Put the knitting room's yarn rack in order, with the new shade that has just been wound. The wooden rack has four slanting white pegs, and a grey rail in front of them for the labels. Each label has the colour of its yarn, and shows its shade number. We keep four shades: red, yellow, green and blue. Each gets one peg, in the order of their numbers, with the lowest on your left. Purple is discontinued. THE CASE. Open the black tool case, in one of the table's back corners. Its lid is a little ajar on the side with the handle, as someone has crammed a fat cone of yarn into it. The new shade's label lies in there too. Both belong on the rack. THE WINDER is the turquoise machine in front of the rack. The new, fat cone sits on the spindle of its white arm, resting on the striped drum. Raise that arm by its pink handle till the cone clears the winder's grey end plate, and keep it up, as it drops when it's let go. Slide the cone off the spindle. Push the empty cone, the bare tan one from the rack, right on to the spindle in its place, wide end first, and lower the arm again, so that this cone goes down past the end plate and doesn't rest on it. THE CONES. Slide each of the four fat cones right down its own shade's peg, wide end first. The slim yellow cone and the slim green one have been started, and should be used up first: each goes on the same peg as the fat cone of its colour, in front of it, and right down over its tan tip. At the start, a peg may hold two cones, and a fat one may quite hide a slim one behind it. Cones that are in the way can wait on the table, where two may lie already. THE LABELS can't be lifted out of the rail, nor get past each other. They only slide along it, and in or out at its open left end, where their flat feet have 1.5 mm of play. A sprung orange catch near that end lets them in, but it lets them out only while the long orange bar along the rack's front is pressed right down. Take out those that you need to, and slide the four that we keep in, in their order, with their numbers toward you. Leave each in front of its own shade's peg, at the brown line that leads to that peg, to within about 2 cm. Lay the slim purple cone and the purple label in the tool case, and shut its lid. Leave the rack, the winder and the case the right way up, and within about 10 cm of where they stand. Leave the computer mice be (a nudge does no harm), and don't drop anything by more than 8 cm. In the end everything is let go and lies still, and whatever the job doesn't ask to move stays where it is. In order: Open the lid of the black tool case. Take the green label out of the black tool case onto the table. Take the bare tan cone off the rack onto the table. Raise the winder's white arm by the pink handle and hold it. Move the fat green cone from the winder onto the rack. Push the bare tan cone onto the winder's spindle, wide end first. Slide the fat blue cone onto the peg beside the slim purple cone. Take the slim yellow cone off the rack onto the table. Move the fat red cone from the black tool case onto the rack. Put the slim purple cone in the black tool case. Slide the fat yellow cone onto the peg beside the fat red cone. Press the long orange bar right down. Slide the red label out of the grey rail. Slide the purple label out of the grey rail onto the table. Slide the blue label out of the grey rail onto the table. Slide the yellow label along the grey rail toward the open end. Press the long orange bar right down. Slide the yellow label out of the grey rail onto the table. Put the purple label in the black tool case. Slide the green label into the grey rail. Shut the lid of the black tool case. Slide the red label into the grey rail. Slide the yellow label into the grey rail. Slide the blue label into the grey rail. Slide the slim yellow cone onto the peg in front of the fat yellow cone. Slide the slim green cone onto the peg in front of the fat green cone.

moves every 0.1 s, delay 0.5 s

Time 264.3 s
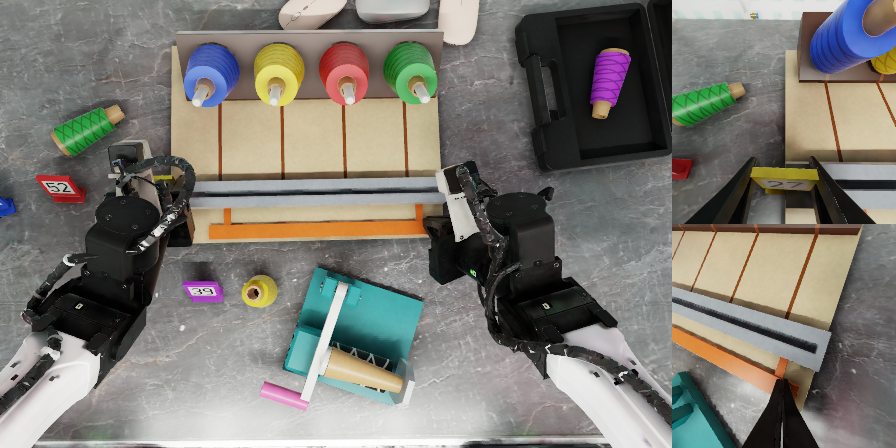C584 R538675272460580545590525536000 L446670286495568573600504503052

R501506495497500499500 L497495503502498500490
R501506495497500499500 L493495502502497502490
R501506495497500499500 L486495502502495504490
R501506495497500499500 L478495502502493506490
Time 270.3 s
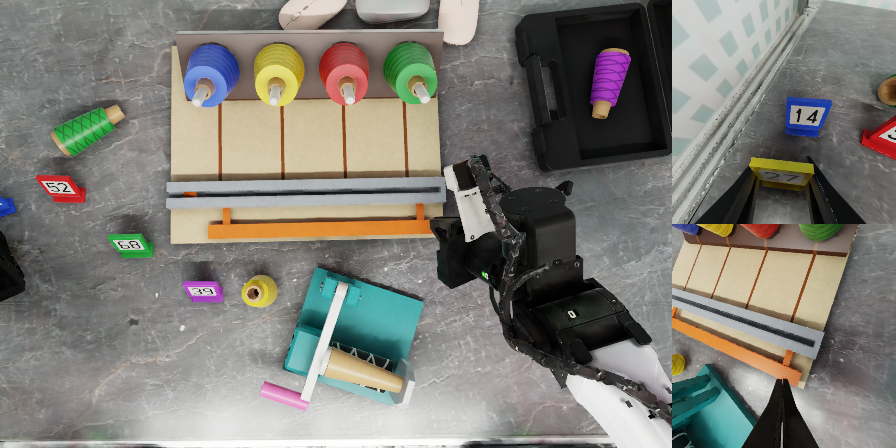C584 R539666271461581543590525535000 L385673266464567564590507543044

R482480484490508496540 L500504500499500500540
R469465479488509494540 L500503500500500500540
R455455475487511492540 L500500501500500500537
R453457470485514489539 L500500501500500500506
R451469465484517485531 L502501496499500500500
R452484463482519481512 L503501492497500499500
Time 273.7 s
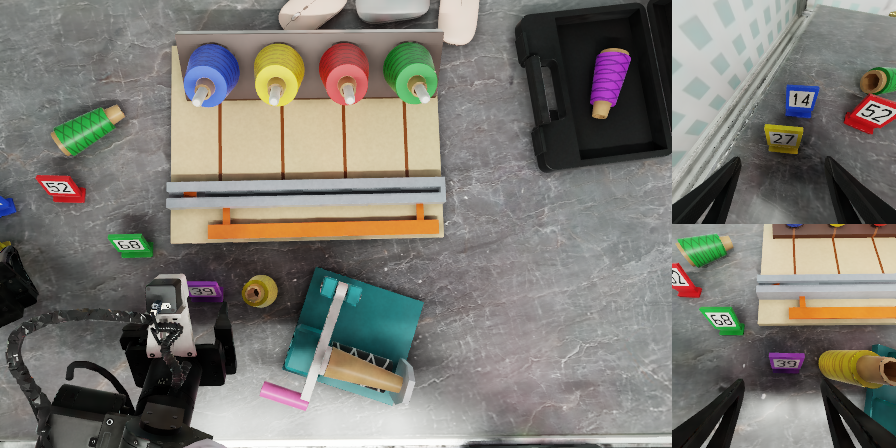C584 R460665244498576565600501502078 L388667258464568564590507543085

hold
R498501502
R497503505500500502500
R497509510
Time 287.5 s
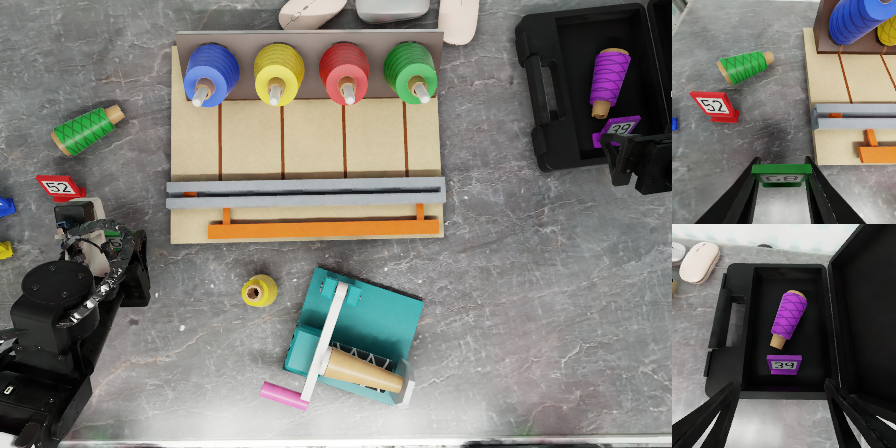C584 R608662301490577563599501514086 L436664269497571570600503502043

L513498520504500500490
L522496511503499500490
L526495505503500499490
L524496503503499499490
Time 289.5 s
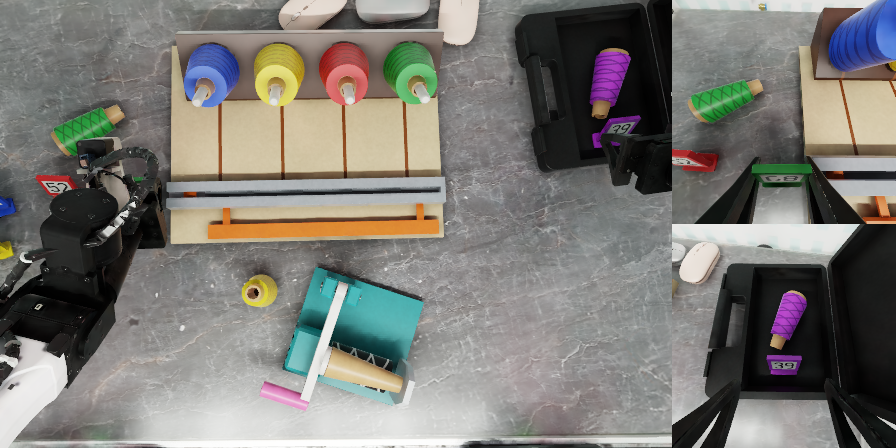C584 R608662301490577563599501514086 L439668286495572569600503503043

L506500500
L507500500
L507500501
L506499502502501500490
L504498502
L503497503
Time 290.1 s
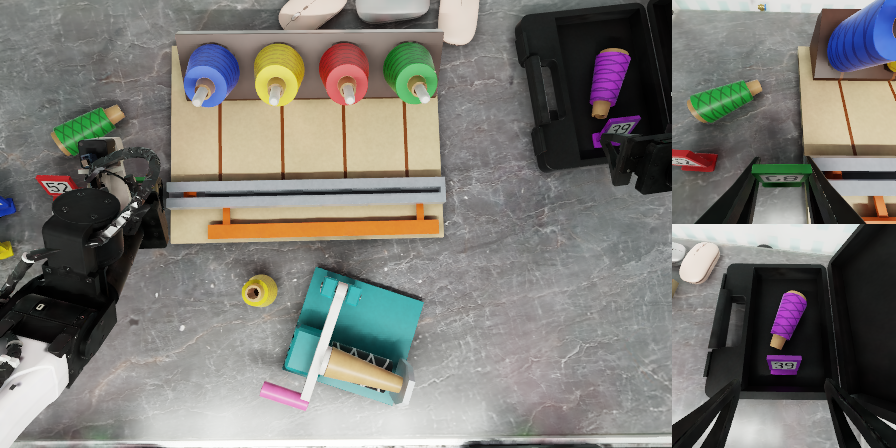C584 R608662301490577563599501514086 L440668286496572569600504503043

L503497502
L503497502
L503497502
L503497502
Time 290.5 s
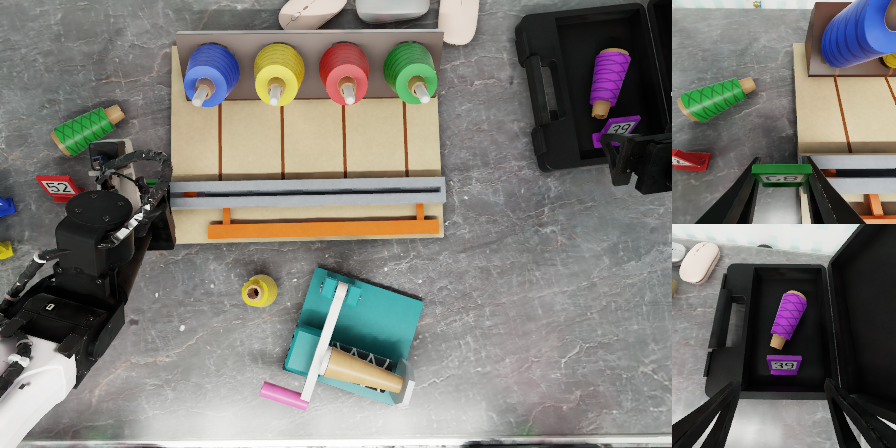C584 R608662301490577563599501514086 L442669285495572569600504502043

L505498502501500499490
L508499501
L511500500
L512501500
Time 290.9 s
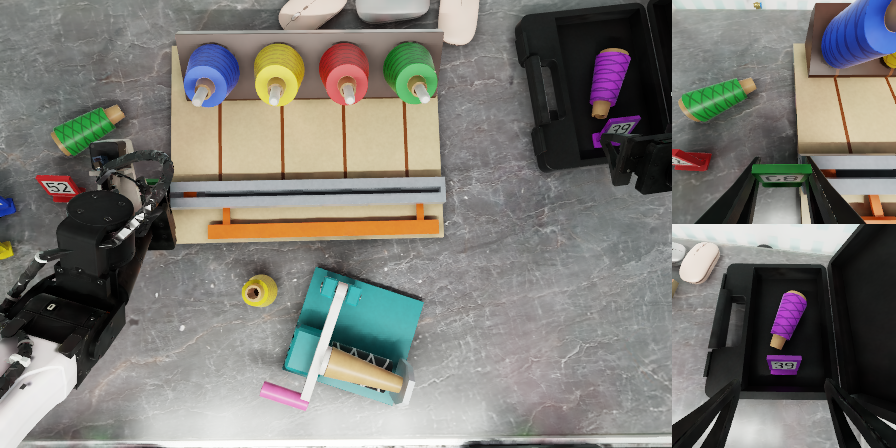C584 R608662301490577563599501514086 L442668285495572569600505502043

L506501500
hold
L497501499
L496501499
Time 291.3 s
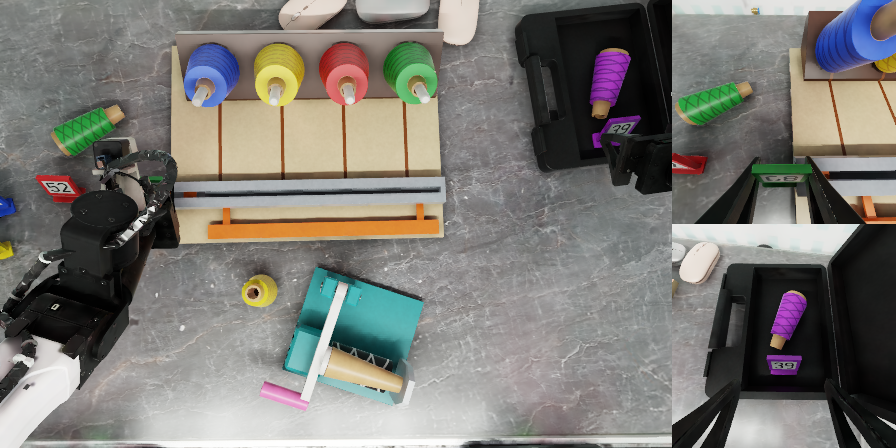C584 R608662301490577563599501514086 L445668286497571570600504501043

L497501499
L498501499
hold
hold
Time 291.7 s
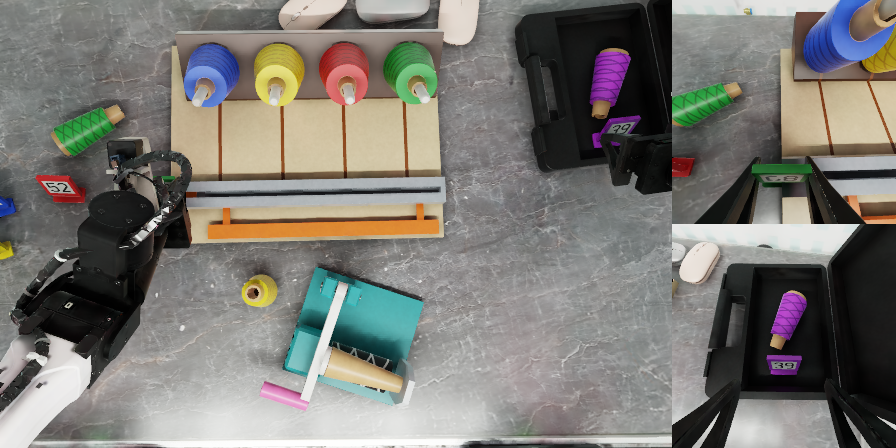C584 R608662301490577563599501514086 L447668286497571570600503501043

L499501499500501500514
L500500500500501500507
L500501499500501500505
hold
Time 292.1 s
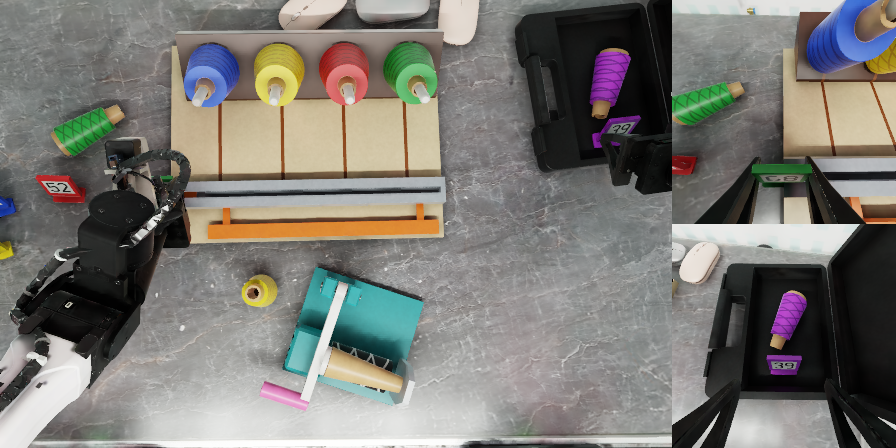C584 R608662301490577563599501514086 L447668286496571570600503502043

hold
hold
hold
hold
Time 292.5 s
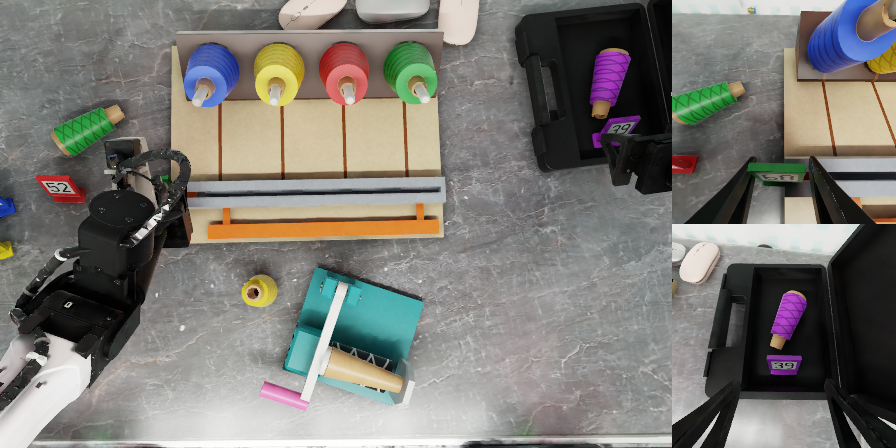C584 R608662301490577563599501514086 L447668286496571570600504502050

hold
L503499501502500499500
L505497503505498499500
L512498503507497499500
L518499501508496500500
L522502499505496500500
L522504498502496500500
L527505498
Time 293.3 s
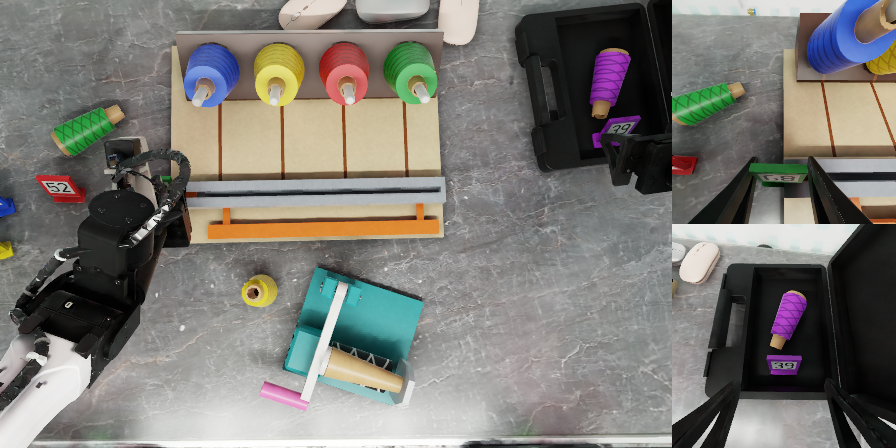C584 R608662301490577563599501514086 L447667287496570571600503502049

L531503499
L538501500
L543498500500498498500
L550497500500498498500
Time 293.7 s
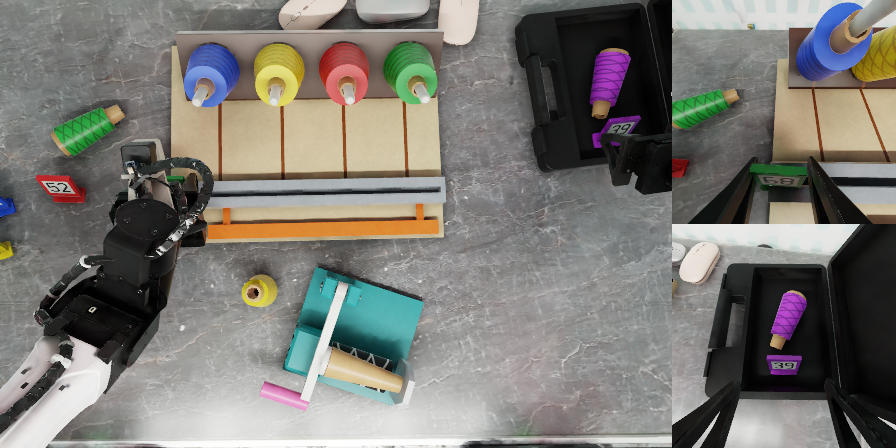C584 R608662301490577563599501514086 L452667287493566575600505504049

L553495501500498497500
L549496500500497498500
L541502498498495501500
L536507495495495503500
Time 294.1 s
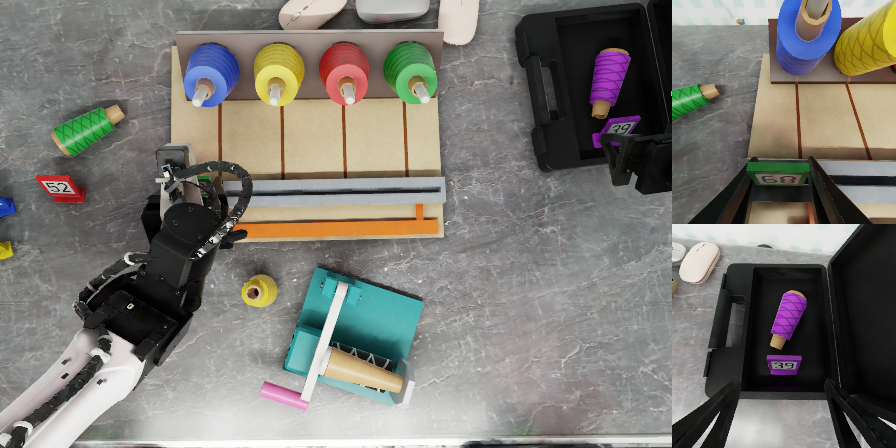C584 R608662301490577563599501514086 L463669286493566574600506504049

L535508493492495504500
L531506494491495504500
L529505495490495504500
L530505495492495504500
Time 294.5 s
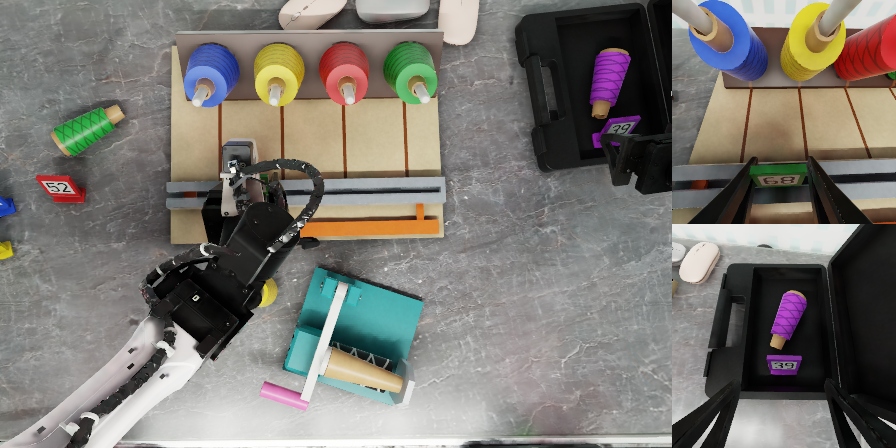C584 R608662301490577563599501514086 L482667288499565576600502500049

L533506495495495504500
L536508493496495505500
L537508492497496505500
L534507493498496506500
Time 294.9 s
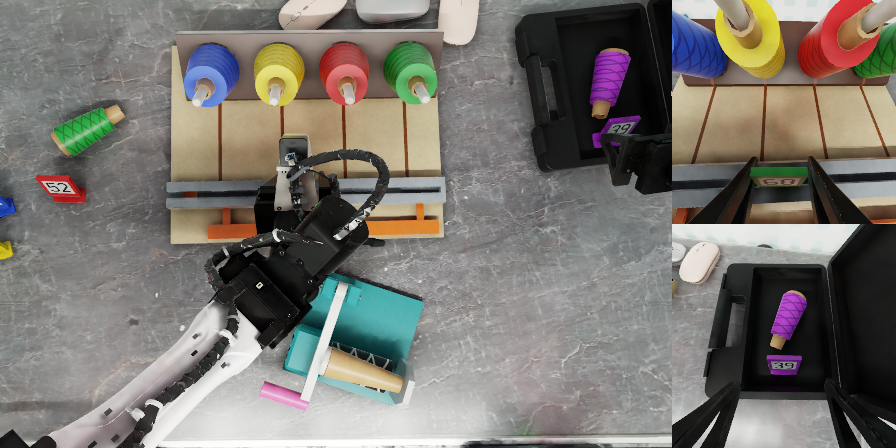C584 R608662301490577563599501514086 L497667288499570572600501500049

L530506494498496506500
L526506495499496506500
L523507496499496506500
L517508495499496506500
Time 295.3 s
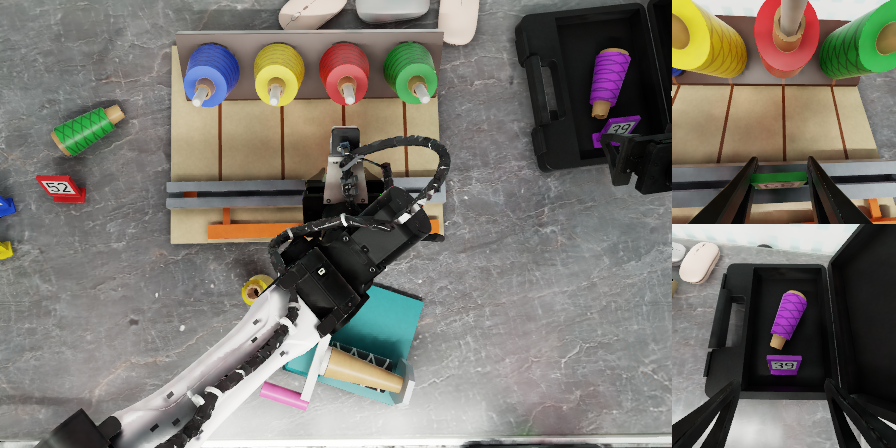C584 R608662301490577563599501514086 L511667289499572570600500501049

L513508496499496505500
L505508496499496505500
L501507497500497504500
L496507497500497505500
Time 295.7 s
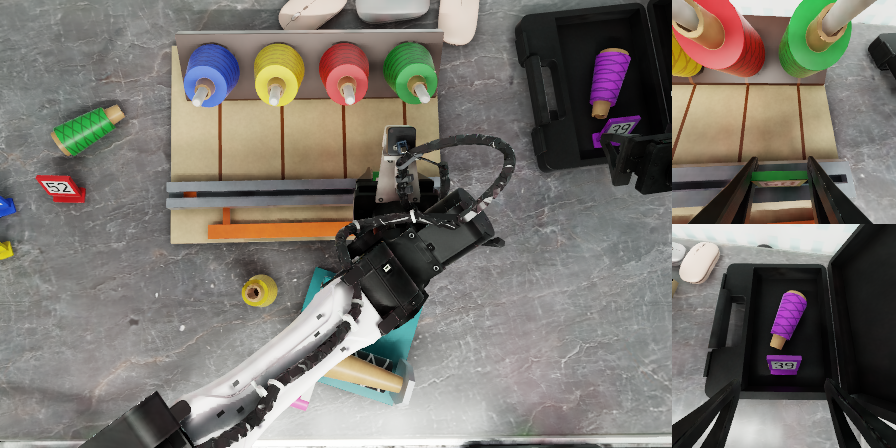C584 R608662301490577563599501514086 L527666289500572569600500500049

L495506497500497504500
L495505497500497504500
L495505498500497504500
L495505498501497504500
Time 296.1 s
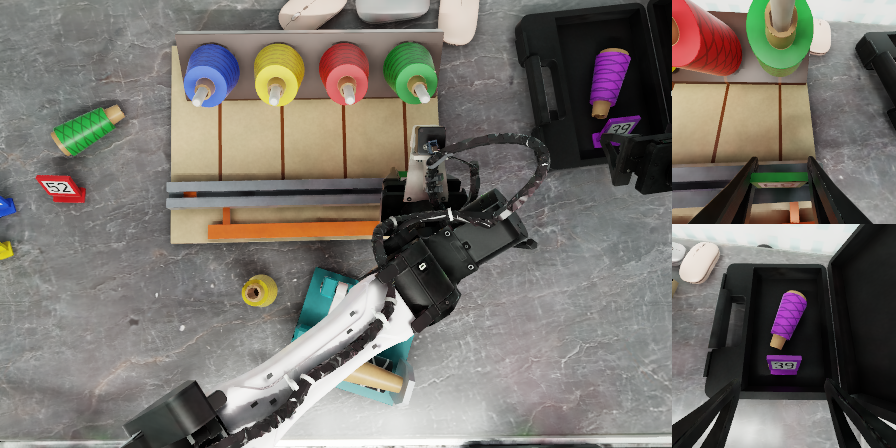C584 R608662301490577563599501514086 L533667289500572569600500501049

L496505498501497504500
L495506497500498504500
L497504498
L497501500
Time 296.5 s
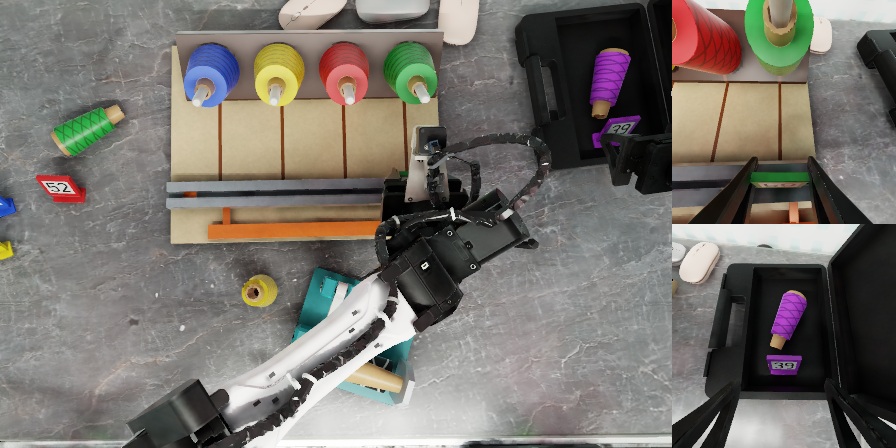C584 R608662301490577563599501514086 L533667289499573569600500501049

L499499501
L500498501
hold
hold
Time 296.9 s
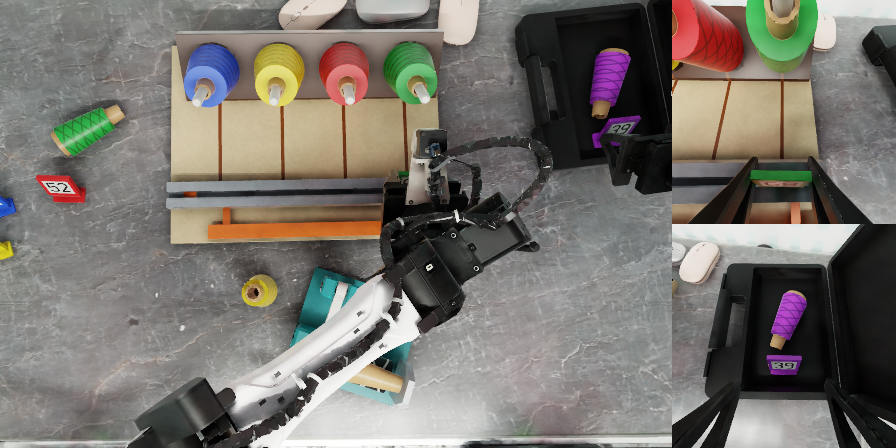C584 R608662301490577563599501514086 L532669289496573569600503503049

hold
hold
R498494500505503500486 L500500501500500499519
R496487499509507500486 L500500500500500499519
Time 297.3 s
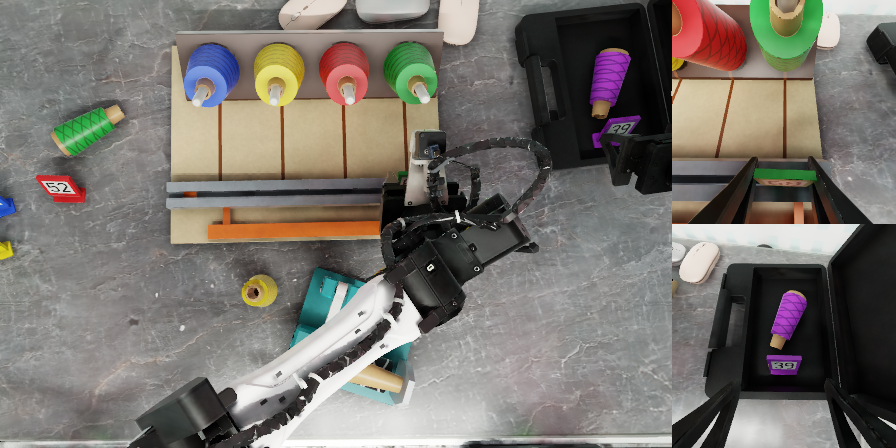C584 R608662301490577563599501514086 L532668289495572569600504503049

R500476494518513501492 L500500500500500499510
R507459491527519501500
R524447494536522501500 L499498497
R538444498541524502500 L498496494500499500500
R551451500541523503500 L498488486
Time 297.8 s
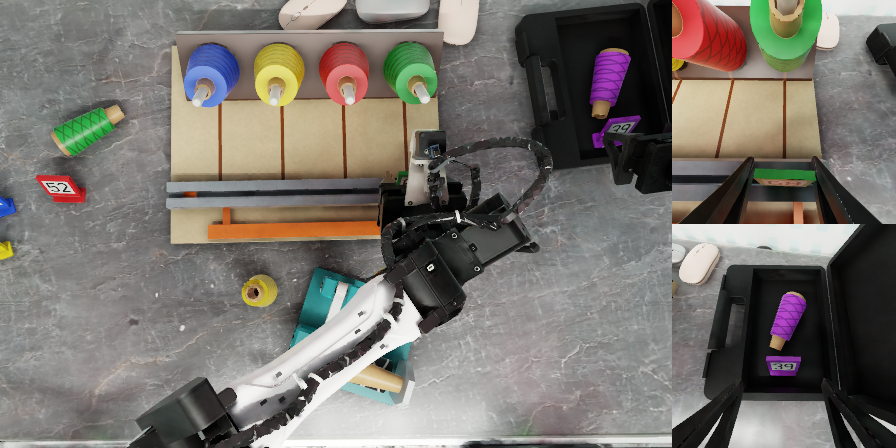C584 R608663301491576564599502513073 L532668289495572569600504503067

R551456500540520503500 L499477479
R548458502540515502500 L498472475499501500500
R546465502539511502500 L497465476499502499500
R542474500536508503500 L481464486497503498519
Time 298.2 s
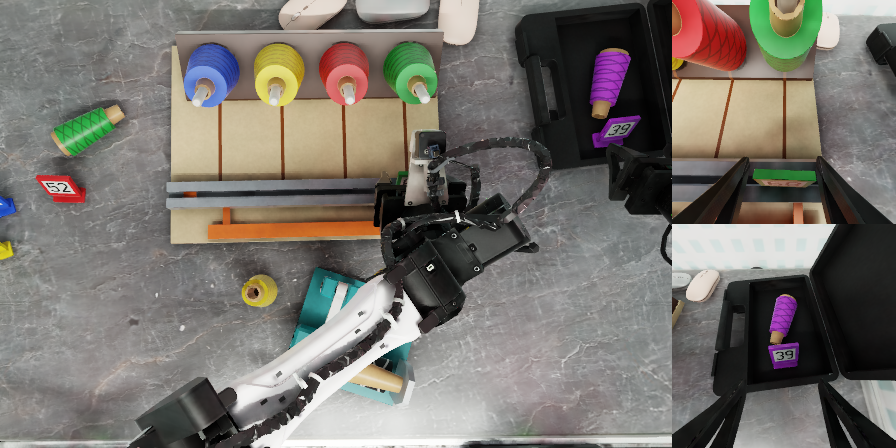C584 R611658295502559580600504494073 L531669288494573569600504504067

R539476498534507502500 L465468495494503498519
R529478498530505501500 L444473500489504498510
R522480499526503500500 L431473508487504495500
R512482501519501500500 L423474511488505493500
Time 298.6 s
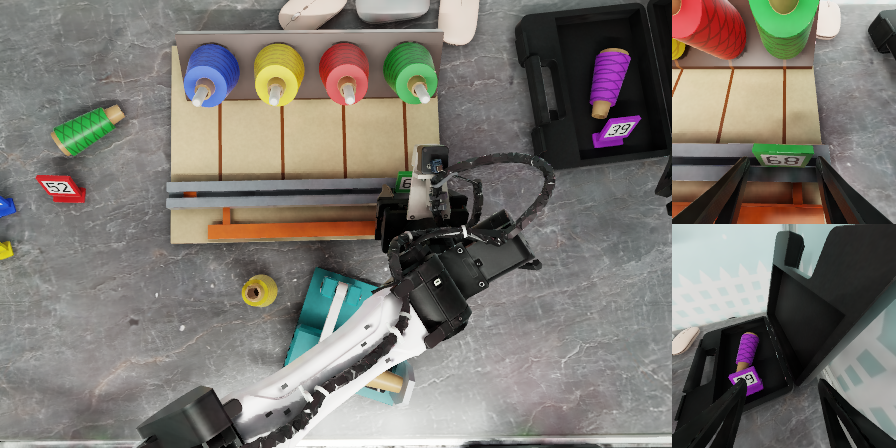C584 R629653294519531593596514476073 L532668282494574567600506503067

R507484502513501499500 L424474510491507490500
R504484501509501499500 L429477506495509488500
R505485500507501499500 L432481504499511488500
R505486500506502499500 L433484504503511489500
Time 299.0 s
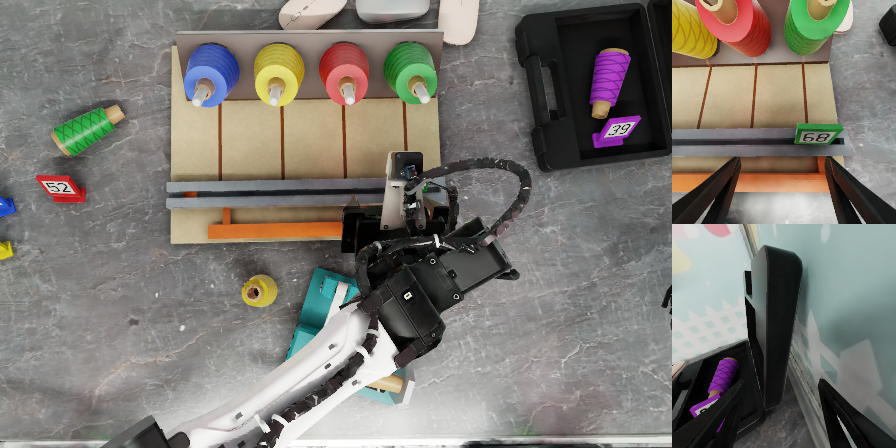C584 R641655293527511596592526471073 L516663280493580560600508502086

R505487500505502499500 L433484505507512489500
R505489500504502498500 L433485505512512491500
R505489499504502498500 L433485506516512493500
R505490500504502498500 L433486506520512496500
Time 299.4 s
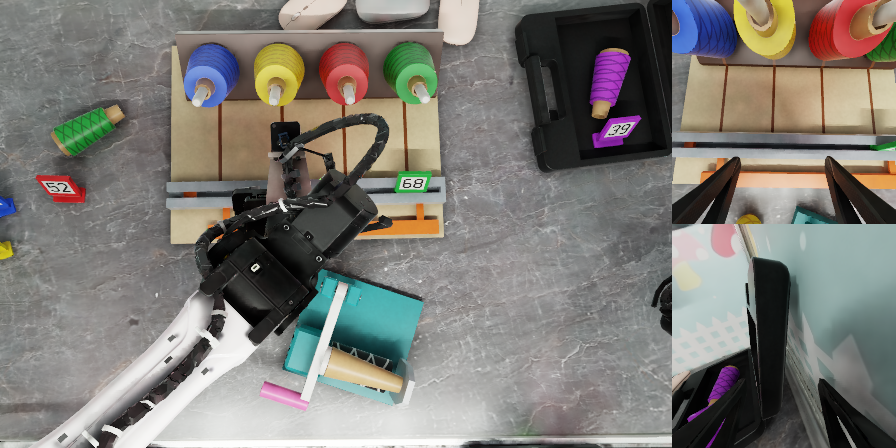C584 R641655294525504597592529475072 L485659282497585552600502503086

R505490500503502498500 L433487506523512499500
R505492499502502499500 L432490504524511503500
R505494499 L432492503525510505500
R505494499 L441493503521508506500
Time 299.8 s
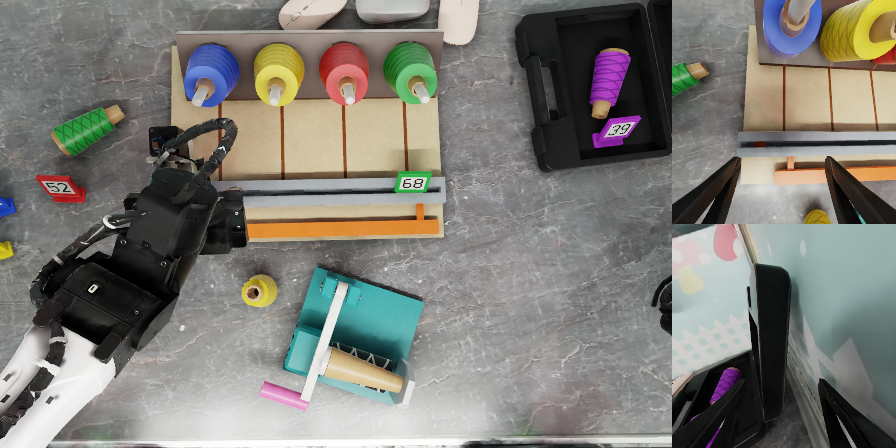C584 R641654294525503597592529476072 L456660280503583555600496502086

R505494499 L449493503517506506500
R505494499 L467491508514506505500
R504495499 L480493510512505503500
R504495499 L494498512508506501500
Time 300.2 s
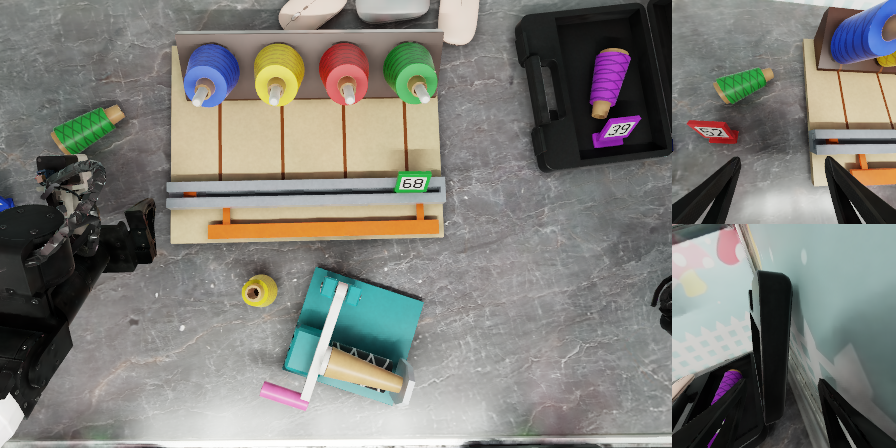C584 R641653294524501597593530476072 L427663276500575566600498503086

R504495499 L502505511505506500500
R504495499 L505502509504506500500
R504495499 L505496507505505500500
R504495499 L505491506505505500500
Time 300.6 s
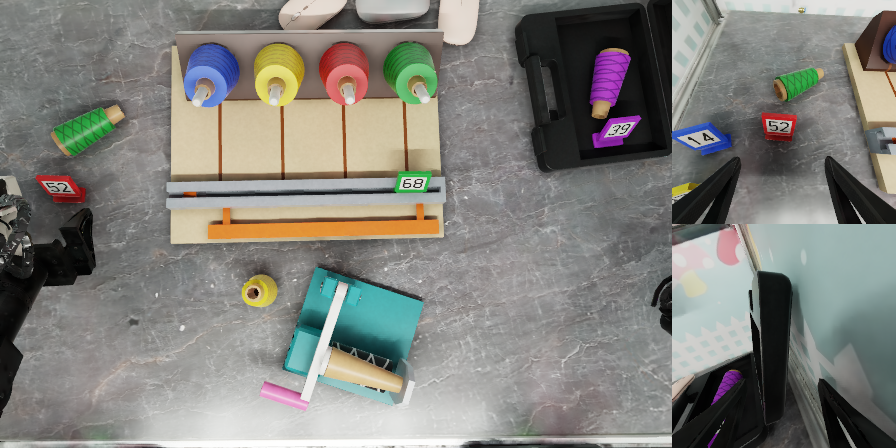C584 R641653294524501597593530476072 L411665275493569572600504506086

R504495499 L505491505505504499500
R504495499 L505492505505504499500
R504495499 L505492504505504499500
R504495499 L504493503504504500500
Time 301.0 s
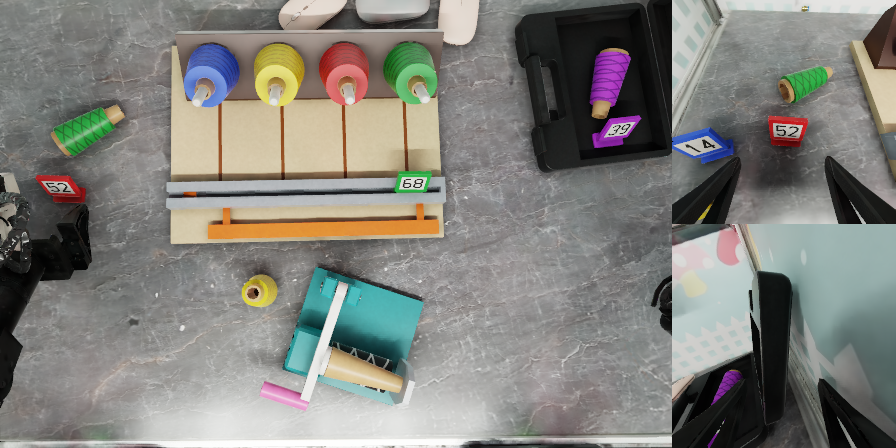C584 R641653294524501597593530476072 L410669277494569572600504505086

R504495499 L503496501502503500500
R504495499 L502497500
R504495499 L500498500
R504495499 L499498500
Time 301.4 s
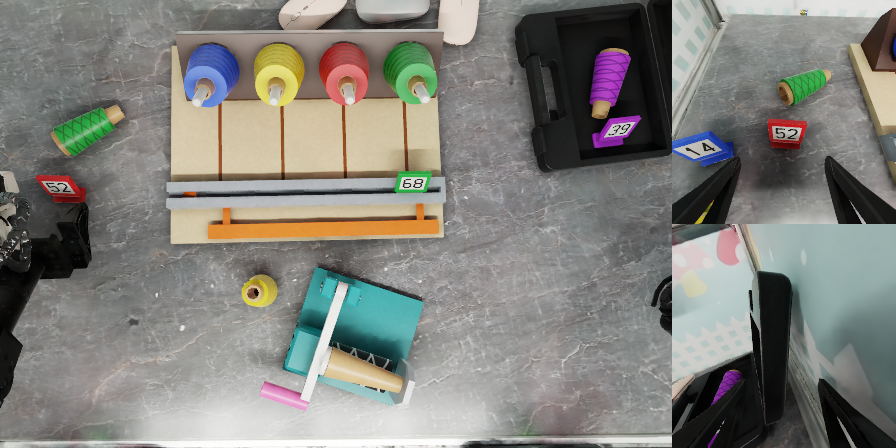C584 R641653294524501597593530476072 L410667278495567574600503503086

R504495499
R504495499
R504495499
R504495499
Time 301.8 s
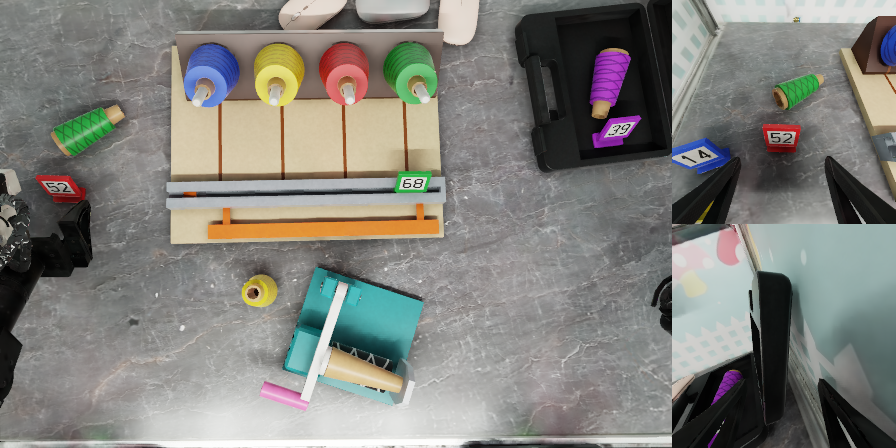C584 R641653294524501597593530476072 L411667278497566575600503501086

R504495499
R504495499
R502492498501504498500
R501490497502507497500
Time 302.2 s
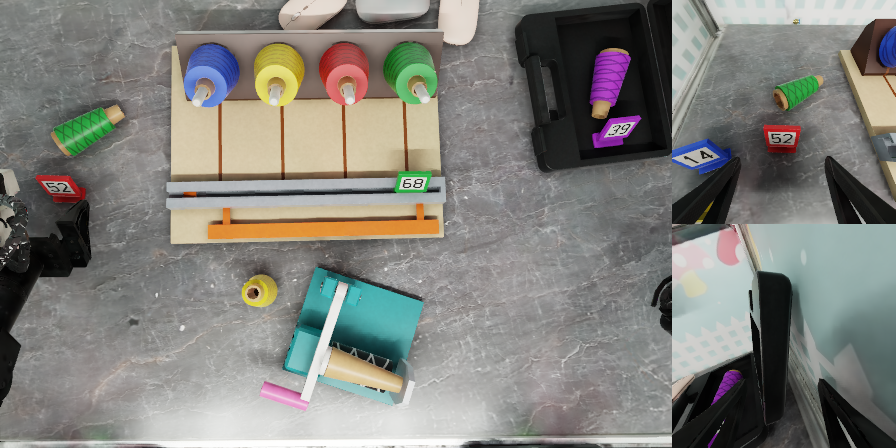C584 R641653294524501597593530476072 L411666278497566575600503501086

R500485496500503496500
R499480495498499494500
R499480496498497495500
R500485498498496496500
R501496498498497498500
R501500498497498499500
R501500498497498500500
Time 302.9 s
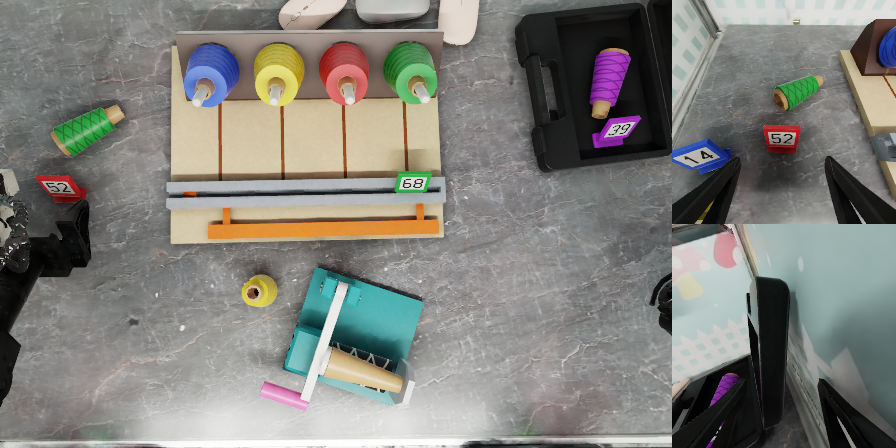C584 R642650294527499596592528474072 L411666278497566575600503501086

R502501498
R502501498
R502500498
R502501497
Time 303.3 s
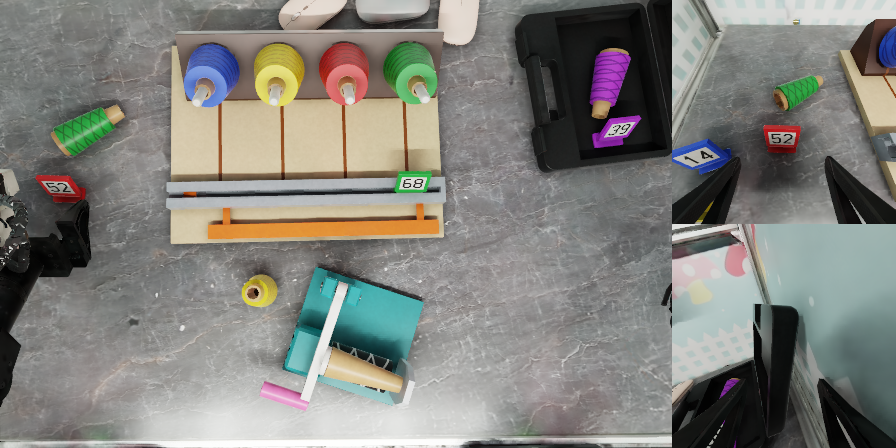C584 R641646294525498597594525476071 L411666278497566575600503501086

R502501497
R502501497
R502501497
R502501497
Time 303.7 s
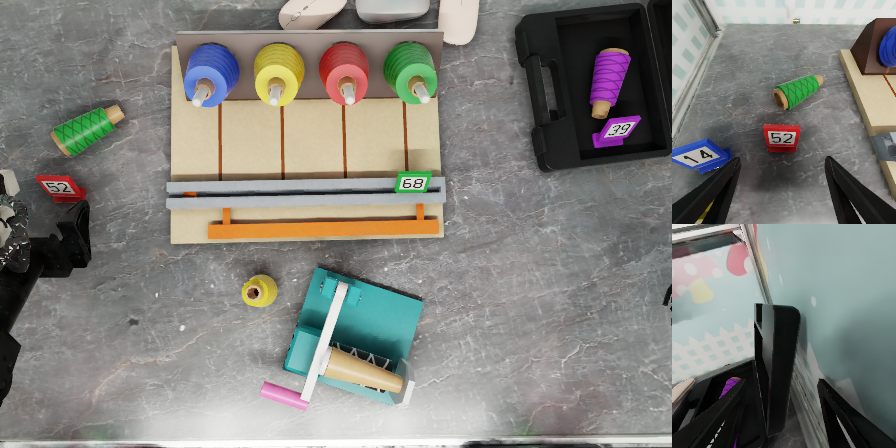C584 R641646294524498597594525477071 L411666278497566575600503501086

R502501497
R502501497
R503501500
R505502503497500501500
R505502511497501502500
R505503518497502502500
R505505522497502502500
R500500500500500500500
R500500500
R499509492
R499510493497500502500
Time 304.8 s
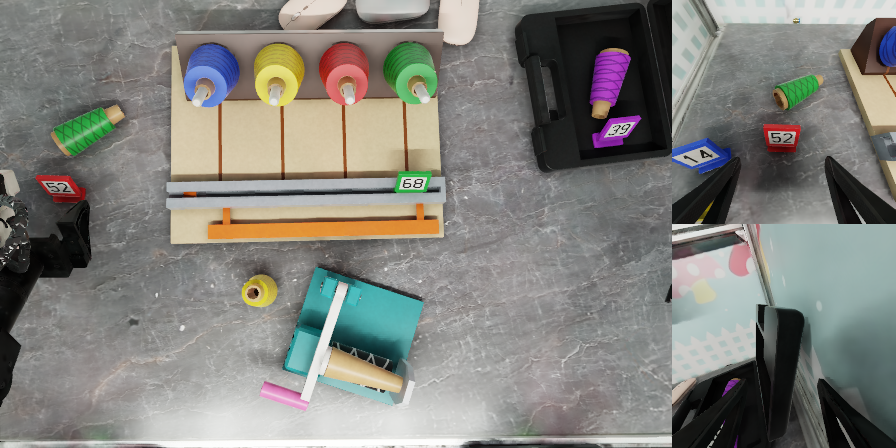C584 R641644297523496597595524479071 L411666278497566575600503501086

R499510493497500502500
R499510493498500502500
R499510493497500502500
R499510493497500502500
